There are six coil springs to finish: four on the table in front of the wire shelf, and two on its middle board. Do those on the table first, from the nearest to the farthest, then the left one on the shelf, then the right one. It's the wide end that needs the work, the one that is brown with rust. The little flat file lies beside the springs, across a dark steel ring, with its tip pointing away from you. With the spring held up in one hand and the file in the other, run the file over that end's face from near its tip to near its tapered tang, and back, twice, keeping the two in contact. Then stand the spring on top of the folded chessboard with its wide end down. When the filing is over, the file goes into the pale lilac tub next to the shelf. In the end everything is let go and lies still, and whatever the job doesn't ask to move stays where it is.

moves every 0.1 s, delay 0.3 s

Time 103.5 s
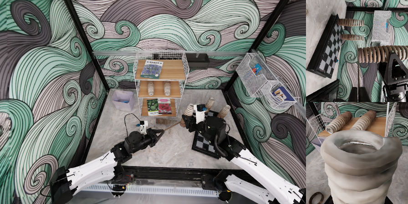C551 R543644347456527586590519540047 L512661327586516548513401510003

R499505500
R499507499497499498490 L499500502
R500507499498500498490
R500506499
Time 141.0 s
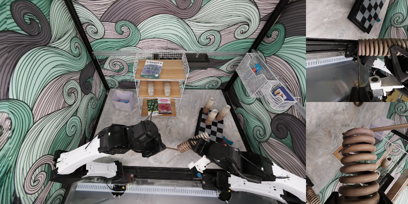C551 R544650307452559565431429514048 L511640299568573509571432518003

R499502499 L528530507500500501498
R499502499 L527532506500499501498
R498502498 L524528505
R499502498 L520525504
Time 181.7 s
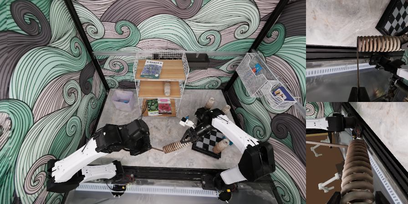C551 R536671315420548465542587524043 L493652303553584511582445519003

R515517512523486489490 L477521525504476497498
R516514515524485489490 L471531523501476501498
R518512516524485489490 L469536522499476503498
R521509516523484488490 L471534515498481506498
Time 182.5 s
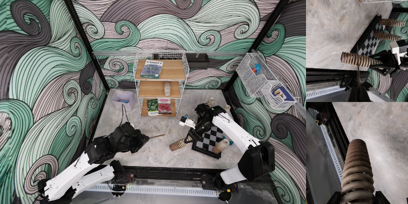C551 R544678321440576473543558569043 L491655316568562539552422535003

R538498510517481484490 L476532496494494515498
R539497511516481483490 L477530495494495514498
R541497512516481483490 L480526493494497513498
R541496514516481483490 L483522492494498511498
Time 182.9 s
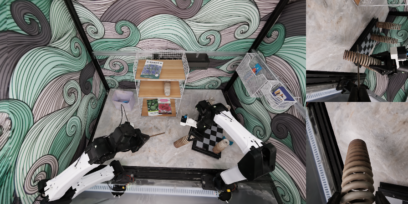C551 R550678325453586480533538586043 L491654317567561542549421536003

R541496516516481482490 L486518492494499509498
R542496517516480481490 L490514492495500507498
R542496519515480480490 L493510493496501505498
R544496520513480479490 L496507495497501503498
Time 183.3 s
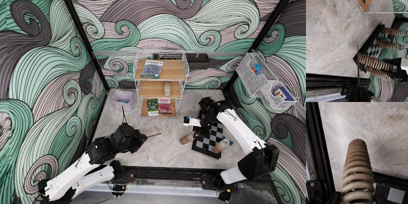C551 R558676329466593488519520596043 L487658318561566544553425539003

R546497520512480478490 L498504497
R548497520510480477490 L500501498
R549497519509479475490
R549497519507480475490 L502499499
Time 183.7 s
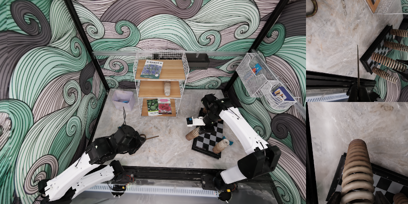C551 R566674334479598497500504600043 L485661316557571542557429542003

R547498517506482475490 L502498500
R542499513504486478490 L502498500
R538503510503489480490
R533505509503492483490
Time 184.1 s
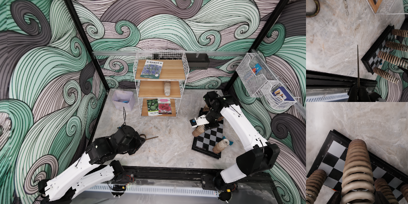C551 R575674340494600502480497598043 L485662316557571541557430542003

R530506509503494484490
R529508508503496485490
R528510506502497485490
R528510506502498486490
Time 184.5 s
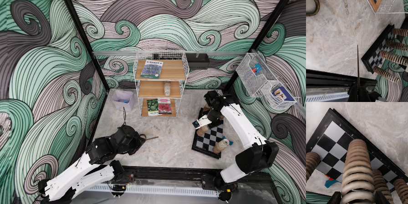C551 R580674342504600504467498594043 L485662316557571541557430542003

R528509506502498486490
R527507506502499486490
R525505505502500487490
R524503504502501488490
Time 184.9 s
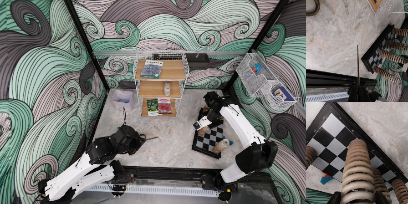C551 R582677343507600505461499592043 L485662316557571541557430542003

R523502503502502489490
R522502502501502489490
R522502501501503489490
R522502501501503489490
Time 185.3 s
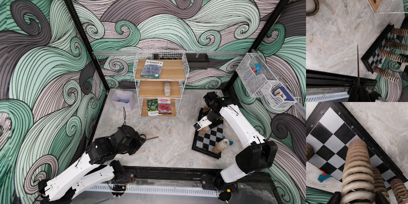C551 R583678344509599506459498591043 L485662316557571541557430542003

R521501501501503490490
R517499502501502491490
R512498502502501493490
R507498501501500495490
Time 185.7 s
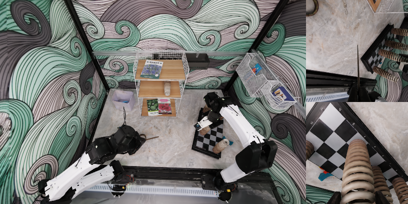C551 R585679344512599505460500592043 L485661316558571541557429542003

R504499500
R502499500
hold
hold
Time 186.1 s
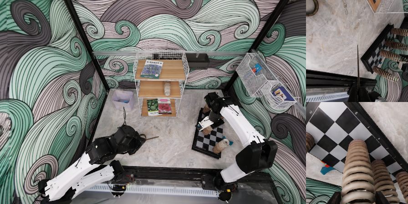C551 R588679344518598506461501592043 L485661316558571541557429542003

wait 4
R499502499
R499505499
R500508499
R500509500
R499508501
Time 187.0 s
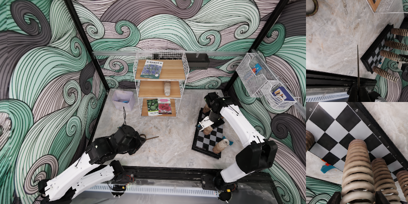C551 R589679344519598506461502592043 L485661316558571541557429542003

R499507502
R499508502
R500508502
R499510501
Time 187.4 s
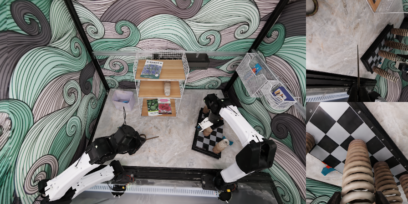C551 R589682344519598505461503592043 L485661316558571541557429542003

R499512501
R500500500
R500500500
hold
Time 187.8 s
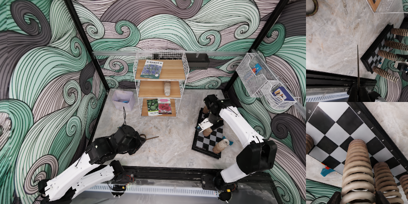C551 R589682343519598506461502592043 L485661316558571541557429542003

hold
R499500501500500500524
R499500502500500500524
R499500501500500500519
R498501500
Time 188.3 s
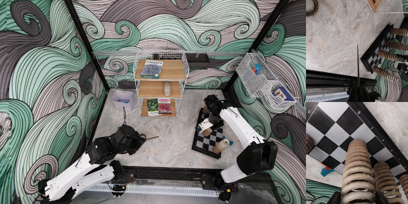C551 R589682343519598506461502592045 L485661316558571541557429542003

R498502499
R498503499
R486495497502502503500
R473488495504505504500
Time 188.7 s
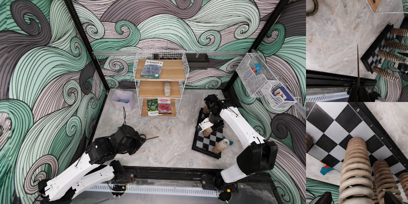C551 R589682344520598507461501592065 L485661316558571541557429542003

R473486495504505504500
R470486496508510507500
R472488497510515510500
R471489500513518513500
R470490505515519515500
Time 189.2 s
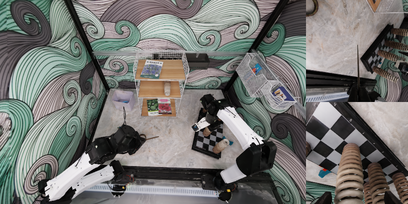C551 R583680344519598510463497593065 L485661316558571541557429542003

R472493508516520516500
R471496511516519517500
R471495514516519518500
R470492517517519519500
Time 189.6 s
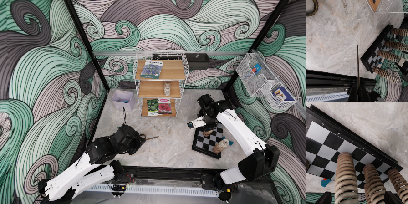C551 R575676345512597521481482596065 L485661316558571541557429542003

R469489519517519520500
R468487519518518520500
R467484520518518521500
R467482521518518521500
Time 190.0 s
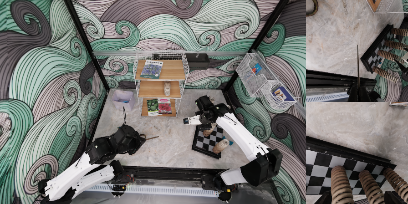C551 R569676348505595531499469595065 L485661316558571541557429542003

R467479523518518522500
R468478525519518522500
R468477525519519522500
R469475526519519521500
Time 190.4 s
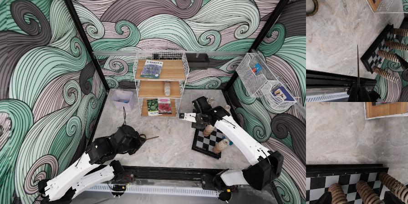C551 R559673353496589546523456587065 L485661316558571541557429542003

R469474527519519522500
R470474528519519522500
R471477529519520522500
R471480529519520521500
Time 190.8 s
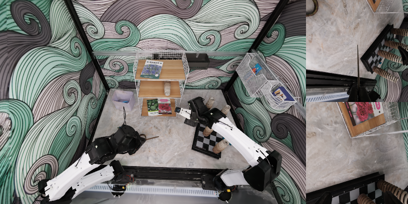C551 R551669358490581557541451577065 L485661316558571541557429542003

R472483529518520521500
R473483529518520522500
R474481528519520522500
R475479526519519523500
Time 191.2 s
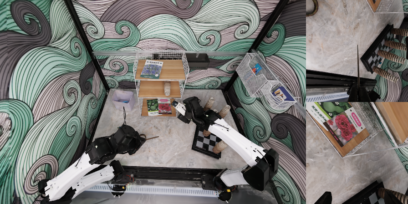C551 R543664365488570571561449561065 L485661316558571541557429542003

R476478524519519523500
R477477522520519523500
R478477520520519524500
R478475518520519525500
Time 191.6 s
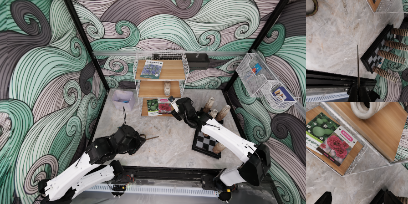C551 R536661371491558581577453543065 L485661316558571541557429542003

R480474515520518525500
R481473514521518526500
R482472512521518527500
R484472511520517526500
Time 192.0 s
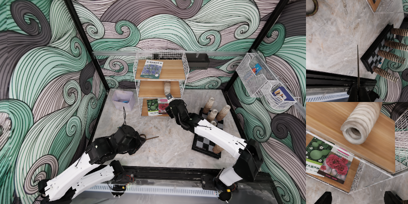C551 R528659376496544590591464522065 L485661316558571541557429542003

R489474509517514522500
R492474510515511519500
R495475511513509517500
R494478511512508516500
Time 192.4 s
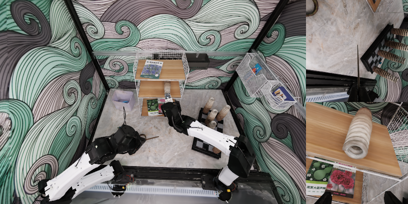C551 R524657378502533594597476506065 L485661316558571541557429542003

R493481511511507515500
R493484511511506514500
R493484509510505513500
R495484506509504511500
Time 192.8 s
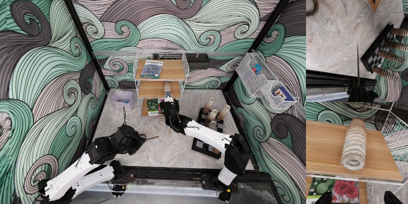C551 R523655380506526596599486497065 L485661316558571541557429542003

R496484504508503509500
R496484503507502508500
R496485502506502507500
R496486502506502507500
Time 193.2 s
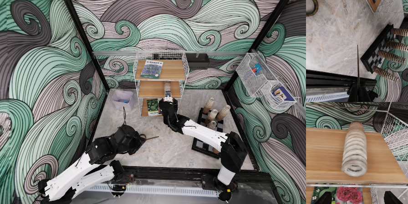C551 R522655382508523597599491493065 L485661316558571541557429542003

R497489502505501505500
R497493501504501504500
R498497500
hold
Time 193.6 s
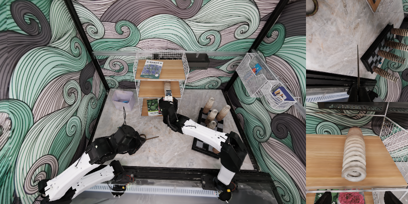C551 R521652383509520598600496492065 L485661316558571541557429542003

hold
hold
hold
hold
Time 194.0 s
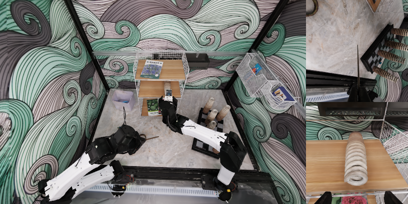C551 R521650383509517598600499491065 L485661316558571541557429542003

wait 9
R500500515499499499500
R500499527
R499498531499498499500
R502498530
R502498525499497499500
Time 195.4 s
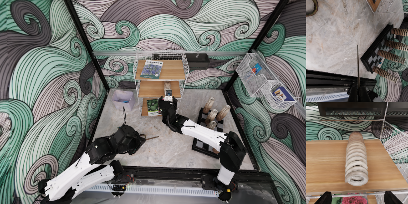C551 R520650384509517598600499491065 L485661316558571541557429542003

R499497522500497499500
R498497516500497499500
R499498514
R499497513
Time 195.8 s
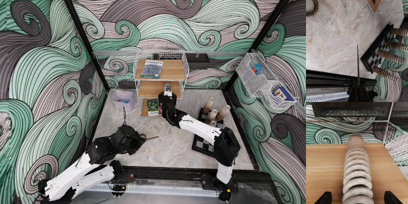C551 R521651393510518598600499490065 L485661316558571541557429542003

R499495514
R500496514
R501497513
R501498513
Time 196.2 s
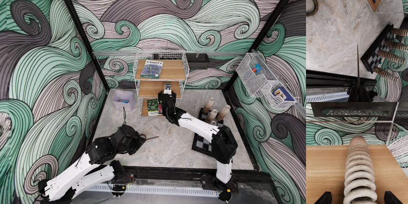C551 R521652397509518598600499491065 L485661316558571541557429542003

R501497512
R500497509
R500496506
R500496505
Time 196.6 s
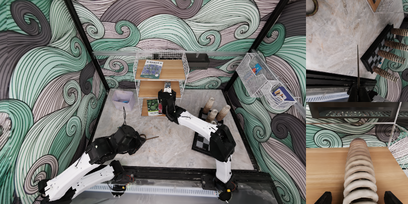C551 R521652400509518598600499491065 L485661316558571541557429542003

R500496504
R500496504
R501498504
R501499503
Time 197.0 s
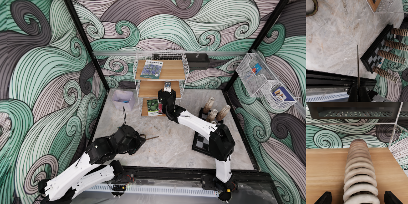C551 R521652401508518598600499492065 L485661316558571541557429542003

hold
hold
hold
hold
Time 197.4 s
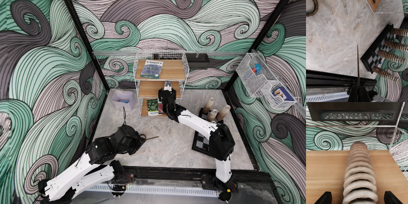C551 R521651402508518598600499493065 L485661316558571541557429542003

hold
R499500499500500500460
R500500500500500500460
R500500500500500500475
R499500500500500500480
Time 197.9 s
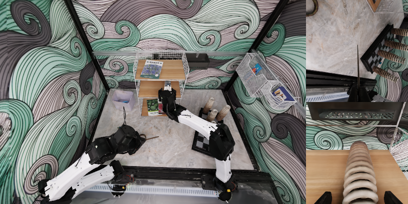C551 R521651402507518598600498493056 L485661316558571541557429542003

R499500499500500500480
R499500500500500500480
R500493496
R500486492
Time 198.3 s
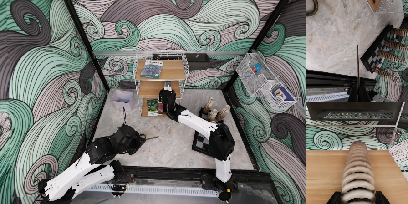C551 R521651402508518598600498492043 L485661316558571541557429542003

R499478482
R499471471
R499465459
R499460449
R503459454504501504490
R507457454505501507490
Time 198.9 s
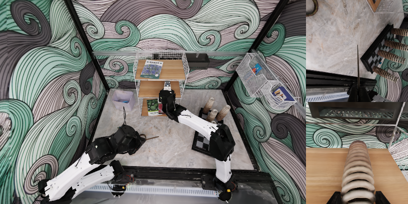C551 R520651399508521597600495493043 L485661316558571541557429542003

R511454454506501510490
R514452450506501511490
R513452460507502511490
R515450465504497514490
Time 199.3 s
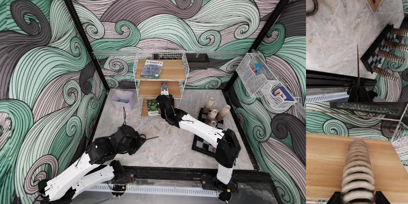C551 R516650387504526596599490499043 L485661316558571541557429542003

R518448469501492518490
R522448470498488520490
R520448471496485522490
R519453474494485522490
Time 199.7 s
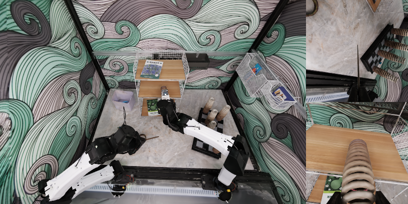C551 R516648375498532595599490506043 L485661316558571541557429542003

R516461474492484521490
R512469469490483520490
R509471466490482520490
R508474461489482520490
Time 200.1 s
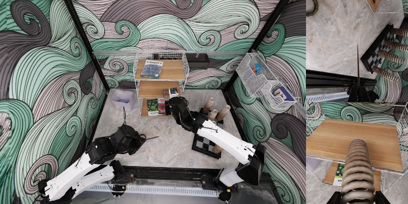C551 R522643368481544588598503520043 L485661316558571541557429542003

R507480458487483518490
R506483458487484518490
R505485458487484517490
R504487459487485517490
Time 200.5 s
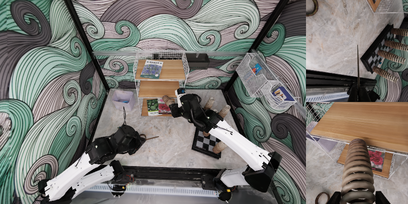C551 R526645359463558573593519532043 L485661316558571541557429542003

R503488459486485517490
R501489460486485517490
R500491460486485517490
R499492459486484517490
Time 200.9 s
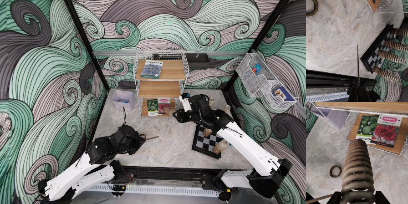C551 R530650348451570552587535536043 L485661316558571541557429542003

R498492459486484517490
R496493459486483518490
R495493459485482519490
R494495459485482520490
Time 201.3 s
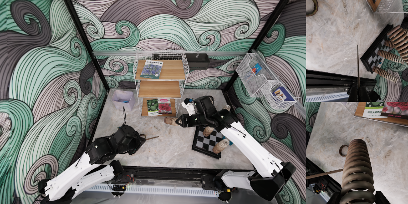C551 R533656339441575530580550532043 L485661316558571541557429542003

R493495459484482520490
R491499460483482521490 L500499489498505504498
R490501460481482521490 L501497479495511508498
R490505462479483522490 L502495470493516511498
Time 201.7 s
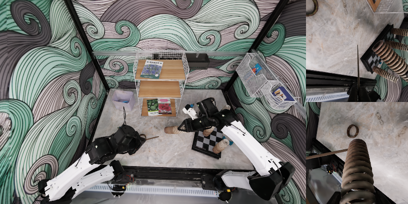C551 R535661330433573508572563528043 L485661316558571541557429542003

R490505462478484522490 L502497467492518513498
R490496469484488520490 L498503475494513511498
R490492471486489520490 L495504477494512511498
R490489473487491520490 L494503478495511510498
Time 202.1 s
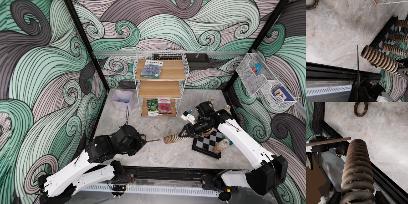C551 R535668322427566486563575522043 L487659311558575533564434538003

R490491473485492520490 L495499479495511509498
R492492474485493518490 L496500481496510508498
R493486479488496516490 L497502484496508507498
R493480483491498515490 L498502486496507506498
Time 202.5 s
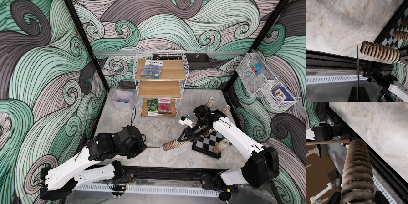C551 R534673317424559471555581519043 L488658305554581522574441533003

R493477485492500514490 L500502488497507506498
R493477486492501513490 L501501489497506505498
R493478486492501513490 L502501488497507505498
R494478486491501512490 L501500489497506505498
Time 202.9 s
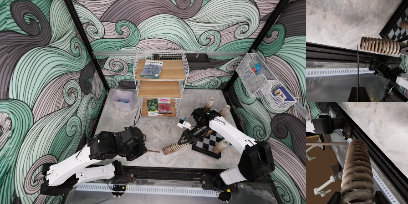C551 R534676314424555464552584518043 L488657301552584515579446529003

R494478488492501512490 L499501491498505504498
R494479491494502510490 L497501494499503503498
R494482494496502509490 L496502495499502502498
R495486497498502508490 L496502496499502502498
